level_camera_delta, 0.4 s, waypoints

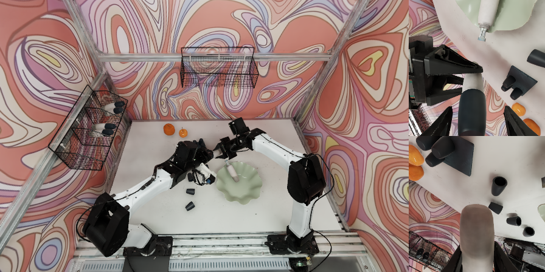R 52 740 492, -69 71 9, 40 48 -78, 33. L 7 707 456, 54 55 64, -63 77 -14, 62. Camera 896, 0 78 63, 100 1 0

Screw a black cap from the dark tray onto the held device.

R500501498499499500467 L503501494498501500499
